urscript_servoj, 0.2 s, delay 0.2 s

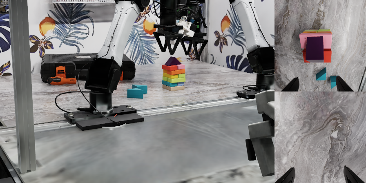R joints 4 119 103 -73 0 -86, 402 -276 99, 0 1 -100, 100 0 0, 77. L joints -58 126 125 -87 0 33, 236 -54 148, 2 -2 -100, -100 0 -2, 59. Camera -1104 759 360, 87 -45 -23, -46 -89 0
servoj([0.0761, 2.0756, 1.7943, -1.2702, -0.0040, -1.5025]) # right
rq_move(41) # right
servoj([-1.0053, 2.2045, 2.1792, -1.5135, -0.0035, 0.5803]) # left
rq_move(91) # left

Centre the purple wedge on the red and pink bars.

rq_move(39) # right
servoj([-0.9590, 2.1149, 2.0496, -1.5038, 0.0023, 0.6216]) # left
rq_move(87) # left
